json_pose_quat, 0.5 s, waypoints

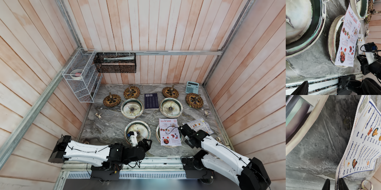R 156 -306 49, 36 -37 -85, 58 -63 52, 10. L 89 34 137, 53 -60 -60, 22 -58 78, 71. Camera -138 49 907, 64 1 -77, 0 -100 -2
{"right": {"position": [0.156, -0.306, 0.049], "rotation": [0.249, 0.897, 0.351, 0.104], "gripper": 0.010}, "left": {"position": [0.089, 0.034, 0.137], "rotation": [0.399, 0.867, 0.221, 0.202], "gripper": 0.071}}

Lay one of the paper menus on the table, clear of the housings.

{"right": {"position": [0.153, -0.305, 0.050], "rotation": [0.251, 0.896, 0.352, 0.098], "gripper": 0.030}, "left": {"position": [0.083, 0.026, 0.126], "rotation": [0.412, 0.864, 0.222, 0.188], "gripper": 0.070}}
